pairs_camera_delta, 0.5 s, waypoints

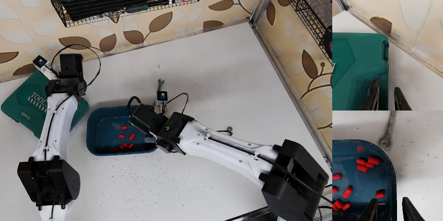R -22 58 734, -13 -2 99, 99 0 13, 36. L -385 -100 810, -64 -15 75, 55 -78 31, 26. Camera 768, 0 -37 -93

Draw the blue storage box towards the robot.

R: position x=+0 y=+0 z=+0 grip=-1 | L: position x=-2 y=+0 z=+4 rotation rx=+0.2 ry=+0.1 rz=-0.1 grip=-1
